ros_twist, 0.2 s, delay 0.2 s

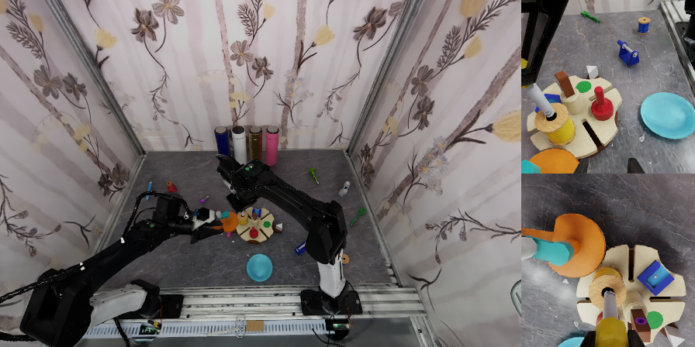R 288 -2 185, 21 14 -97, 61 -79 2, 20. L 210 78 161, 10 -92 -39, -99 -7 -8, 25. Camera -141 -59 877, 64 -1 -77, -2 -100 0

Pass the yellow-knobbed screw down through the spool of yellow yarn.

right_twist: {linear: {x: 0.000, y: 0.001, z: -0.002}, angular: {x: 0.00, y: 0.00, z: 0.00}}
right_gripper: {position: 0.000}
left_twist: {linear: {x: 0.000, y: 0.000, z: 0.000}, angular: {x: 0.00, y: 0.00, z: 0.00}}
left_gripper: {position: 0.026}
